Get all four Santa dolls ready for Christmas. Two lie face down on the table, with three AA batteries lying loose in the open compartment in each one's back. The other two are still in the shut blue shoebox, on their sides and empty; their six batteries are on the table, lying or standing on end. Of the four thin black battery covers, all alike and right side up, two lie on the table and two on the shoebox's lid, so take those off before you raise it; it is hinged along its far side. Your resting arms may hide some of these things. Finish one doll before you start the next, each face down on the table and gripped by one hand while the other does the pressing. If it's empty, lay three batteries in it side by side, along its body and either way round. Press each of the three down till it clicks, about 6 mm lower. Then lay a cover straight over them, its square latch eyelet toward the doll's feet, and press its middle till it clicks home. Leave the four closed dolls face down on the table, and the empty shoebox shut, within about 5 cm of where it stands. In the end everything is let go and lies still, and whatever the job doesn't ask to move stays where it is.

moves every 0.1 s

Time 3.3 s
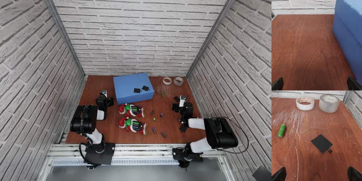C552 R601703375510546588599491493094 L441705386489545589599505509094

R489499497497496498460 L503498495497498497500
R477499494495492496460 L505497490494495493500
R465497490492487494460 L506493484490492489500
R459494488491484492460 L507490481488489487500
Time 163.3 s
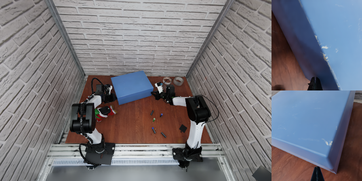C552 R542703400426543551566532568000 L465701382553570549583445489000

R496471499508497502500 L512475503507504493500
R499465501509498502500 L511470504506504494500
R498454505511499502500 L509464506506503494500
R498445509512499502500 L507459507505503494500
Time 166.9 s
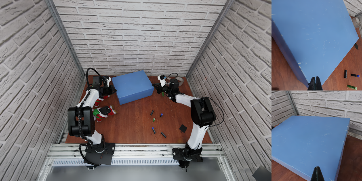C552 R543681408423528558564520574000 L465681387556564552580443484000

R511509533489483500500 L494505499493496496500
R514508533488480501500 L489508499488492492500
R509515520487480501500 L487515499485490490500
R503524508487480501500 L489520500485491489500
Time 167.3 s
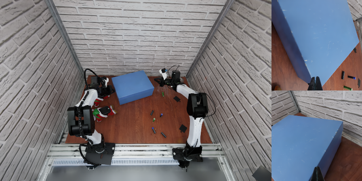C552 R548682423417532546554525581000 L462683387556565552578437494000

R498536495489485501500 L495529500489494492500
R497542490492489502500 L499535499492497494500
R497543489495493502500 L501542499495498497500
R498541493497495502500 L500545501497499498500
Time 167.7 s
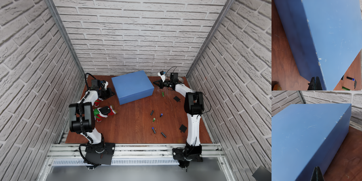C552 R548694422414535536547532582000 L461693386558566548574433503000

R494529494499496502500 L505531505
R488516493501496502500 L509516508501501499500
R486504493502496502500 L512504510
R486498494502497502500 L513502509
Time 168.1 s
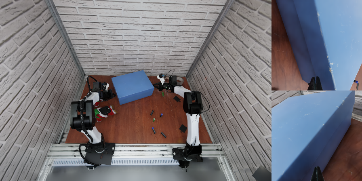C552 R547700421413536535546533582000 L463697387558565549573432503000

R482496491501495503500 L513502506501502499500
R480496488500494504500 L512501505501502498500
R477493485499491505500 L513499504501504497500
R474492481499489506500 L516497503502505496500
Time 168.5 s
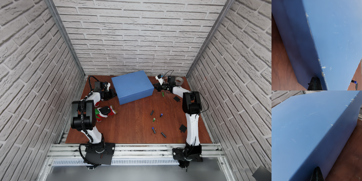C552 R544701419413535533545533583000 L465697388559564549573431501000

R471491476498488507500 L519495502502507495500
R467490471497486507500 L522493502503509494500
R468491468498488507500 L520493501503510494500
R470491465497489507500 L517494501503510494500
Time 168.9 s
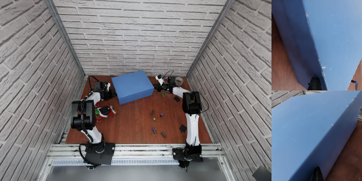C552 R544702419413534534545531583000 L465697388559564549573431501000

R471490461496490506500 L517494500503512494500
R470488460496491506500 L517494499502513494500
R471487459497492506500 L517494498502514494500
R471486459498492506500 L516495498502514494500
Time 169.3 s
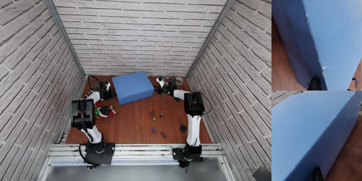C552 R546703413414535538549533581000 L464697388562563547572431498000

R470485460499492506500 L516495497502514494500
R470485462499492506500 L517495496501514494500
R469484465500492506500 L517495496501514494500
R469483467500492506500 L518495495501514494500
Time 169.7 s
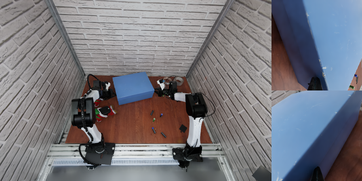C552 R547703408416535542553534578000 L464697388564564543572431495000

R469482471501491506500 L518495495501513493500
R469482473501490506500 L519495495501511493500
R469481477501488505500 L519495495501510493500
R469481478501488505500 L520495496501509493500
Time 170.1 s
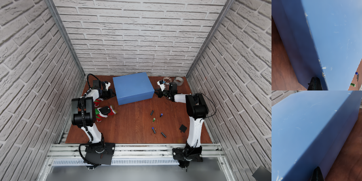C552 R547704406417535544555535576000 L463697388565564542573432492000

R474481482502489505500 L516496496500508494500
R478482485502491504500 L514498497499507495500
R481482487502492504500 L512499497499506495500
R483482488502493503500 L511499497499505495500
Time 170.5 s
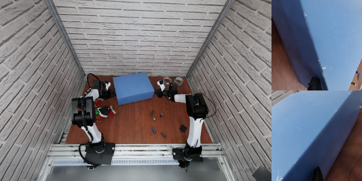C552 R547704406417535544555535576000 L463697388565564541573432491000

R485483490502494503500 L509500498499504496500
R488483492502495503500 L507501498499503497500
R490483494502496502500 L506502498499503497500
R492483495503497502500 L504503498499502498500
R493484496503497502500 L503503499499502498500
R493484496503497502500 L504503499499502498500
R493484496503497502500 L504503498499502498500
R492484496503497502500 L504503499499502498500
R492483496503497502500 L504503499499502498500
R493484496503497502500 L504503498498502498500
R493485496503497502500 L504503499499502498500
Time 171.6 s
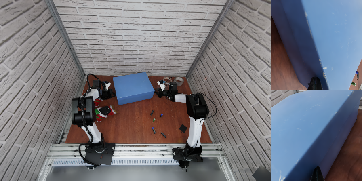C552 R547702406418535545556534576000 L463698388565564541572432492000

R492487496502497502500 L504502499
R492492496501497502500 L504500499
R493496496501496502500 L503499499
R493497496501496502500 L503499499
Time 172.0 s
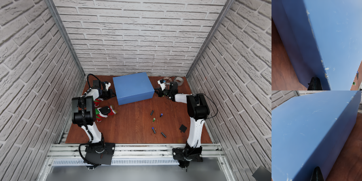C552 R547700407418534545556533576000 L463698388566564540572431491000

R493498496501497501500 L503499499
R493498496500497501500 L502499499
R494498496500497501500 L502499499
R494498496500497501500 L502499499
R494498496500497501500 L502499499
R494498497500497501500 L502499499
R495498497500497501500 L502499499
R495498497500497501500 L502499499
R495498497 L502499499
R495498497 L502499499
R495498497 L502499499
R495498497 L502499499
R495498497 L502499499
R495498497 L502499499
R496494496500495501500 L504500499500498500500
R498490495500493501500 L506500499500496500500
R489490489499489502500 L510498498500498498500
R481489483499487504500 L515495498502501497500
R474488479499485505500 L519492497503504496500
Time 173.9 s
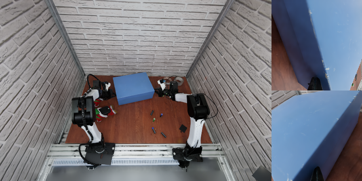C552 R547700406417535543554533577000 L464698388566563541571430494000

R468487474499483507500 L524489496504506494500
R469484474500483507500 L523487496504506494500
R469481475501483507500 L523484496505506495500
R469473475503484507500 L523476497507506495500
R468465476505484507500 L522469498509506496500
R467457478508485508500 L522462500510506496500
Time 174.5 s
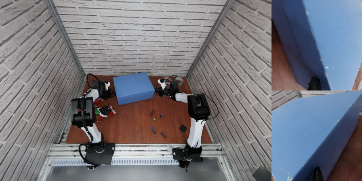C552 R547697406417534544554532578000 L464695388565562543571430492000

R467454480509485508500 L522458501511507497500
R466456481510486507500 L522459502510507497500
R465457483510486507500 L522461503510507497500
R464463483509486506500 L522466502509507497500
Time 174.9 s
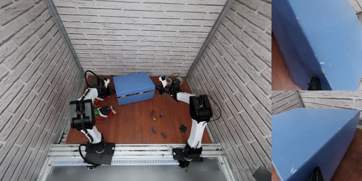C552 R547688407417529547554527580000 L463687390565560546572432488000

R464469483508486506500 L522471501508507497500
R469475485507487504500 L518478500507506498500
R473478487506489504500 L516481500506505498500
R474480488505490503500 L514483500506504498500
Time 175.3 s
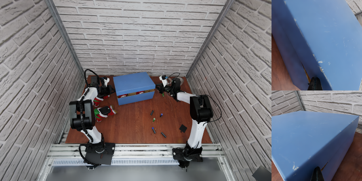C552 R547686408416527548554526580000 L463685390565560547572432488000

R477480490505491503500 L513484500506504499500
R479481492505492503500 L511485501505503500500
R481481493505493502500 L509486501505502500500
R483481495505494502500 L508487501505502501500
R486482497505495502500 L506489501505501501500
R486482497505495502500 L506489501505501501500
R485482497505495502500 L506489501505501501500
R485482497505495502500 L506489501505501501500
R485482497505495502500 L506489501505501501500
R485482497505495502500 L506489501505501501500
R485483497505495502500 L506489501505501501500
R485482497505495502500 L506489501505501501500
R485482496505495502500 L506489501505501501500
R485482497505495501500 L506489501504501501500
R485483497505495501500 L506489501504501501500
R485483497505495502500 L506489501504501501500
R485483496505495502500 L506489501505501501500
R485483497505495502500 L506489501504501501500
R485483497505495501500 L506489501504501501500
R500500500500500500500 L500500500500500500500
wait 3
R496495498502500500500 L502498500502500501500
R493491495504500500500 L504496500503501502500
R484489490504496501500 L511492499504503501500
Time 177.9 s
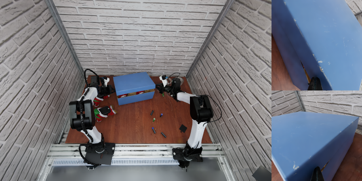C552 R547686408416526548554525580000 L463685390565560547572432487000

R475486485504492502500 L517488498505505499500
R469484483504490503500 L521484498506507497500
R464482479504487504500 L525480498506508496500
R464480480505488504500 L524479498507508496500
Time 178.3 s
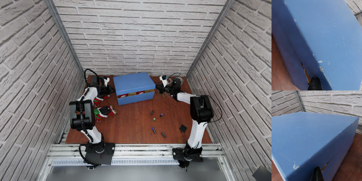C552 R547685407416526549554525580000 L463685390565560547572432487000

R464479481505488503500 L524478499507508496500
R464476482506488503500 L524475500508508497500
R463473484507489503500 L523472501509508497500
R461467487509489504500 L521467505510508497500
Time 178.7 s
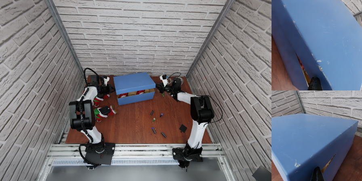C552 R547683408417525550555524580000 L463683391565560548573432486000

R460462491511490504500 L520463507511507498500
R458456495513490504500 L519458511513507498500
R456454498514491504500 L518455513514507498500
R455452501515492504500 L518454517515508499500
